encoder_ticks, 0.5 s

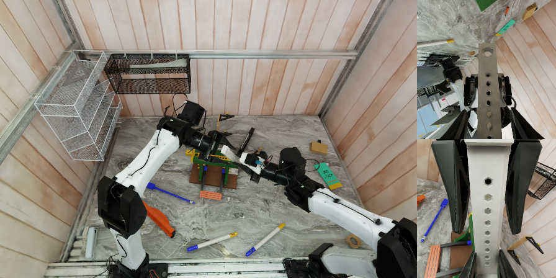R joints 30 71 41 19 -28 -34, 306 -41 243, 52 84 -18, 80 -39 46, 24. L joints -28 104 103 -60 56 -92, 302 -10 276, -15 -86 -49, 80 -40 45, 49. Camera -123 71 887, 63 -2 -78, -2 -100 0
2389,2861,2513,2264,1732,1660,24,1730,3234,3222,1363,2685,998,49

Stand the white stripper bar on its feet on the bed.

2389,2860,2510,2264,1734,1659,0,1730,3234,3222,1363,2682,997,27
